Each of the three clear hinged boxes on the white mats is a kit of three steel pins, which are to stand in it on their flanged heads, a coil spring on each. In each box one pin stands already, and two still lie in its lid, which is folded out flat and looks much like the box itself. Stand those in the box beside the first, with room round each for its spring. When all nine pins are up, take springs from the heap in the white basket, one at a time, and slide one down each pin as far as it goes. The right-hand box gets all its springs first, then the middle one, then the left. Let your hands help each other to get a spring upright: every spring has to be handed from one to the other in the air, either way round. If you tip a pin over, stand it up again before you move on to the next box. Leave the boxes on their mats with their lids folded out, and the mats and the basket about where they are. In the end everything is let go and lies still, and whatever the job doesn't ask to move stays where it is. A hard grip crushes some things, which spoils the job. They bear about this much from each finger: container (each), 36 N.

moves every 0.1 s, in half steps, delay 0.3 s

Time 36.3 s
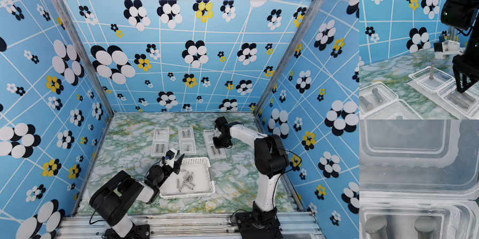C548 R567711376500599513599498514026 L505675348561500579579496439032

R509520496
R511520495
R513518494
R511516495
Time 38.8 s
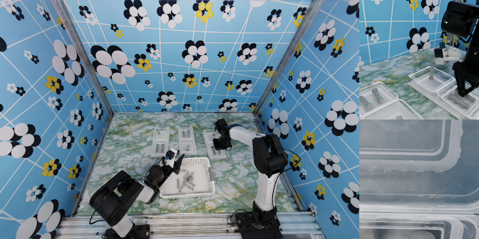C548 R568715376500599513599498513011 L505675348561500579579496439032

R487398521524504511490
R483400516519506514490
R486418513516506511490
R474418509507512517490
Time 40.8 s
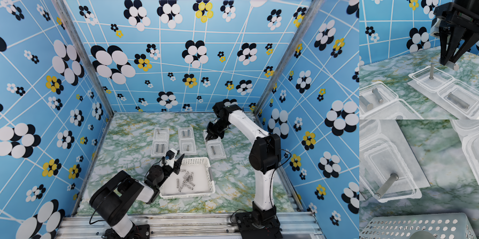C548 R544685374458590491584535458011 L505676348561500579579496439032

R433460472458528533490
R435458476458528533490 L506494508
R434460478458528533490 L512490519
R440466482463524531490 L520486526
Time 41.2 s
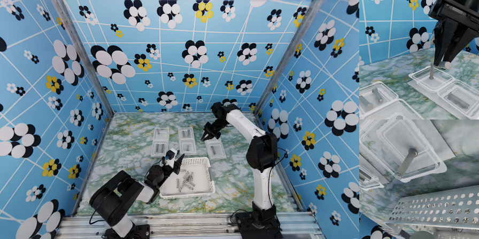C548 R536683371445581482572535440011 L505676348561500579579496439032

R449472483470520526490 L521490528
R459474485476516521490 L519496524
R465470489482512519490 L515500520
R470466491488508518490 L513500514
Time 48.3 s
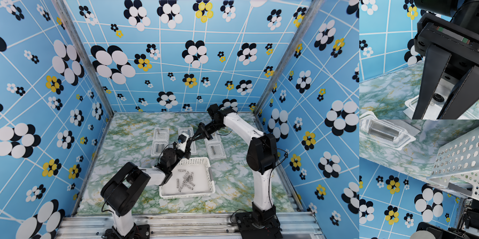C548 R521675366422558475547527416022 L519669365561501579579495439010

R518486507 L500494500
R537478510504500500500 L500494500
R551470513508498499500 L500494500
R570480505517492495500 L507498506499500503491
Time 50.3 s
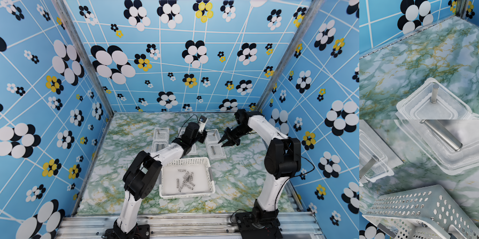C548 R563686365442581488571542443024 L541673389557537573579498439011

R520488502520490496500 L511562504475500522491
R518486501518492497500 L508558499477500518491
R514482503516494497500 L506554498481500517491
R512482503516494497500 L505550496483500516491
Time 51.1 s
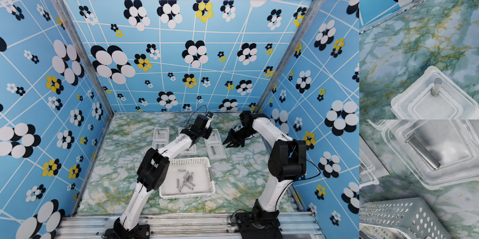C548 R570688365447585494576544453024 L547680396550556565579500439011

R507480501513496499500 L499540492489500509491
R505480502513498499500 L498536490491500508491
R505480502512498497500 L499532492492500506491
R504480500510498498500 L499530494493500505491
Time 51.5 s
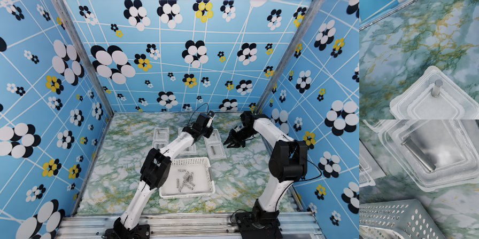C548 R571688365448585495577544454024 L548681397549559564579500439011

R503482503508498499500 L501530493493500505491
R503490501 L502526495495500504491
L500520496
L499506498
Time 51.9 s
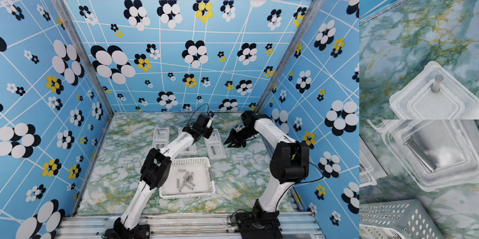C548 R571686365448586498578546457024 L548683396548561563579500439011

hold
L498498501
hold
hold
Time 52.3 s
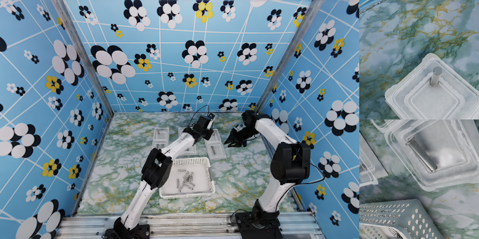C548 R572686365449586498578546457024 L548686395547563562579501439011

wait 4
L506504508
L511510515
L523526534503500497491
L534542544
L526542535
L518550523
L511546515
L512534517
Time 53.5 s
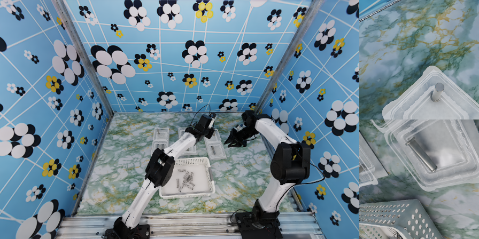C548 R572686365449586498578546457024 L552689400549560563579501439011

L507536512
L502538506
L502534504496500502491
L502530504
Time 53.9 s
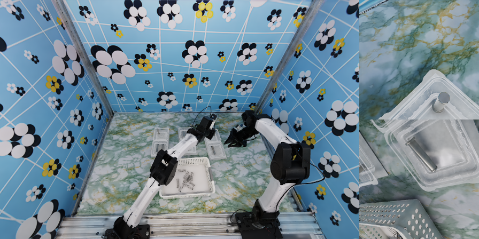C548 R572686365449586498578546457024 L555696403548561563579501439011

L504528505
L504524505
L504522505
L504518505499500498491
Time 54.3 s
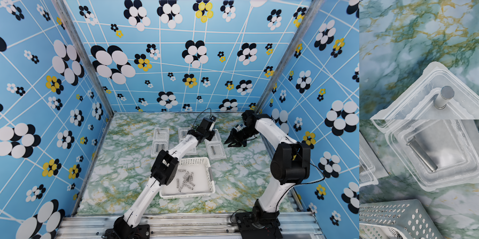C548 R572686365449586498578546457024 L555700403547562562579501439011

L502522504
L502524504
L502522504
L503518503
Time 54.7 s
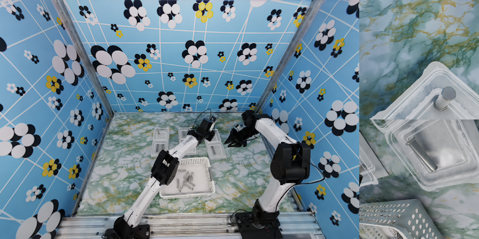C548 R572686365449586498578546457024 L555701404548562562579501439011

L503512503
L503508503
L502506504
L502506504
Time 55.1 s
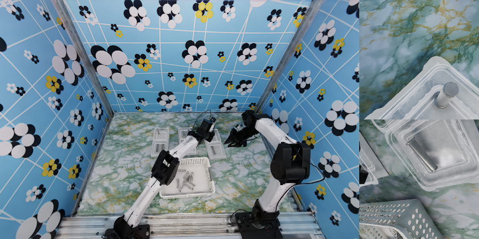C548 R572686365449586498578546457024 L555703403547563562579501439011

L502502504
L503498501
hold
hold
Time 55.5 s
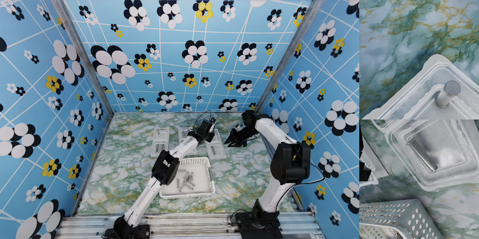C548 R572686365449586498578546457024 L555704404547563562579501439011

hold
L502498499500502500514
L502498499500502500508
L504496498500500500511
L503496497
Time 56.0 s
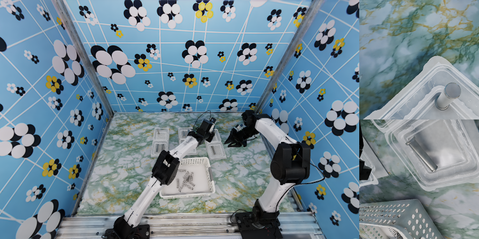C548 R572686365449586498578546457024 L555704404547563562579500439011

L504482498502500499500
L500470500504500498500
L500438500508500494500
L501410502511500491500
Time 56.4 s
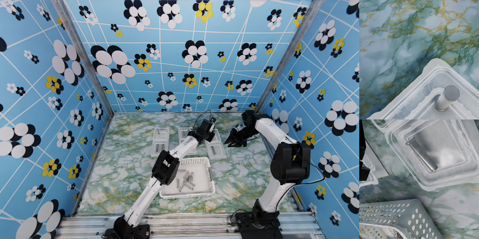C548 R572686365449586498578546457024 L555703404548562562579500439022

L500406500511500491500
R496504502503496497500 L488388488516500487500
R494506502504492494500 L475382474520500485500
R489512505508486488500 L457398456521500482500
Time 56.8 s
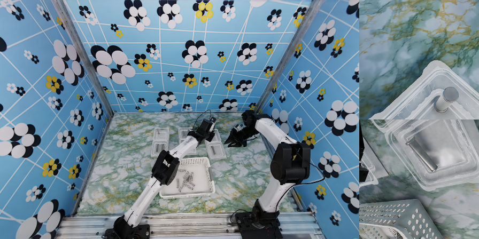C548 R572686365449586498578546457024 L555701404548561563579500439022

R486518508510480483500 L453400453527500477500
R482522508514476481500 L453412451528500475500
R483526512515474478500 L454420450530500474500
R488530514516474478500 L452426449530500474500
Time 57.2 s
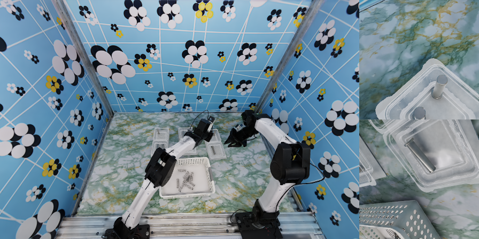C548 R571686365452588497581543460024 L549693396551556565579500439022

R487532514516474476500 L448426446530498474500
R493530514512480482500 L463426466525498478500
R493532514511478480500 L462426467525498478509
R491534515513478479500 L454430459525498478509
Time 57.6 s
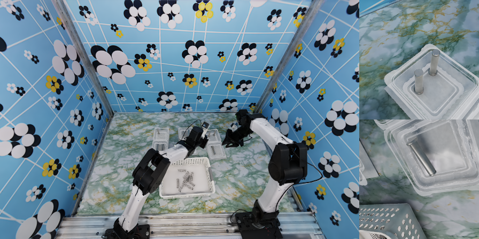C548 R568688365460592498588538472024 L541691385555547570579499439022

R487538516514474477500 L438444442524498479505
R488536514511478480500 L452446460521498482500
R491540515508478479500 L454442463523498482500
R493542514510478478500 L450442456524498479500
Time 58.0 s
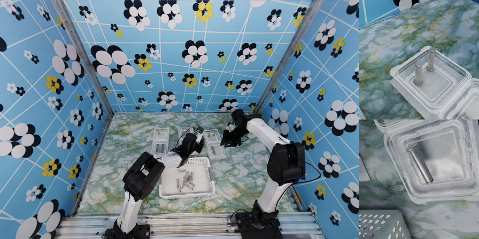C548 R567689366467594500593532481024 L535687379557538573579498439031

R488544514511474476500 L436450438522498480500
R490536513509480481500 L451450458521498482500
R492540512508480479500 L454446459523498482500
R492544512510478478500 L449446452523498482500
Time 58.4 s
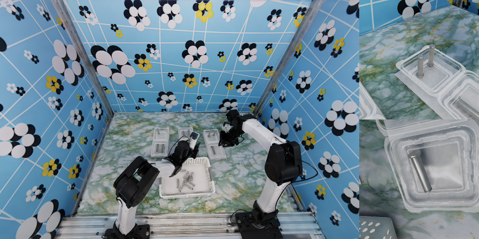C548 R565691367475597502597525492024 L528685370559529575579498439031

R488546514511474476500 L435456436523500482500
R491542508508478479500 L450456454519500483500
R494544507506480480500 L457454460519500483500
R498544505505482481500 L462456462517500484500
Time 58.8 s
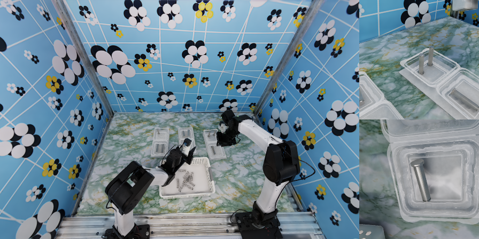C548 R563693369483598507599516504024 L519683360560520577579497439031

R498544505505484481500 L458464457516498487500
R494544502503484481500 L460466463514498487500
R496542502502486484500 L465470469515498489500
R498540501501488487500 L471472478511498491500
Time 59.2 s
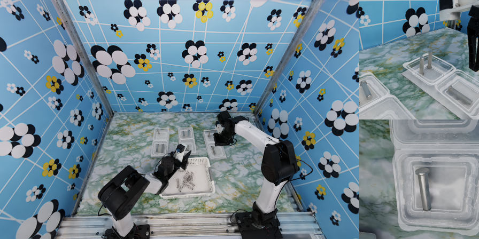C548 R561695370489599511599509512024 L513680354561511578579496439031

R500540500501490487500 L474474481509498492500
R500538500500490489500 L477476482508500492500
R497538499500490489500 L476480480508500494500
R497538499500490489500 L476484480507500495500
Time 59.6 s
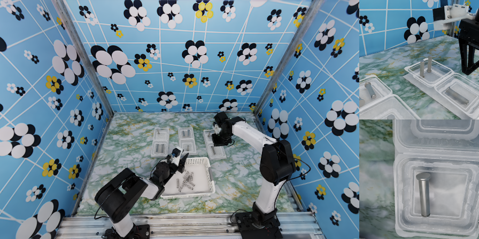C548 R561696371493599513599505516024 L510678351561506579579496439031

R497538499500490489500 L478486479507498495500
R497538499498492490500 L480484485507498495500
R499536498498492490500 L484486489505498496500
R501536497497494493500 L488488492
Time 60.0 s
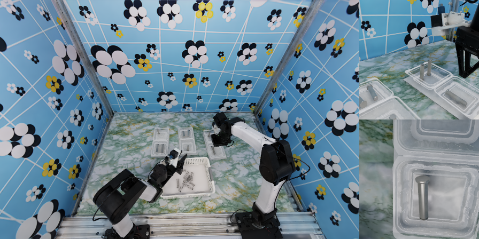C548 R560696371495599514598503518024 L508677349561503579579496439031

R501532497497494493500 L488492492
R498532496497494493500 L488494492
R500528496498496494500 L486494493
R498518496 L489494496
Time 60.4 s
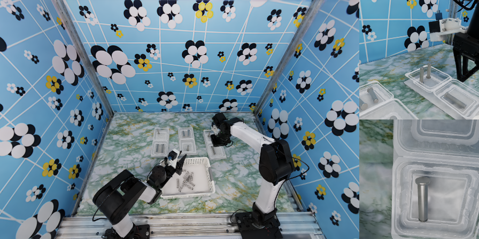C548 R560697371496599514598501520024 L508676348561500579579495439031

R501506502 L493496499
R500500504 L496500500
L496502500
hold
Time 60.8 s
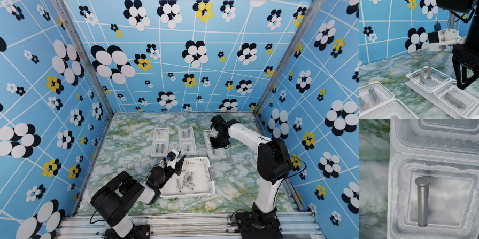C548 R560701370499599513598499521024 L506675347561500579579495439031

hold
hold
hold
hold
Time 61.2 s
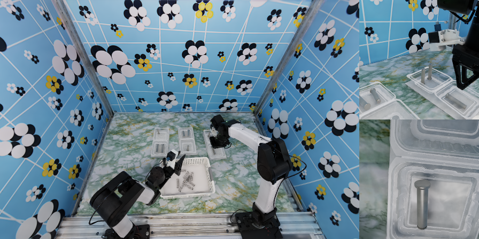C548 R560701371499599513598499522024 L506675347561499579579495439031

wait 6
R500508504
R500518511
R501534517
R501540523
R500538524
R500534520
R503528516
